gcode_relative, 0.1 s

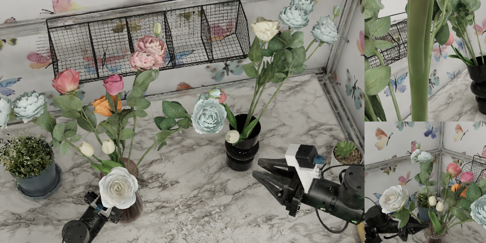R 101 -82 573, 63 77 -5, 77 -63 0, 25. L 303 182 266, 67 -72 19, -65 -69 -32, 2. Camera -377 176 1460, 57 -12 -81, -21 -98 0

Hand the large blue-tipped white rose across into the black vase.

T1 G91 G1 X-0.9 Y1.0 Z-4.7 A0.1 B-0.9 C2.4 S32.5
T2 G91 G1 X-0.5 Y0.2 Z8.9 A0.2 B0.8 C-0.3 S0.0
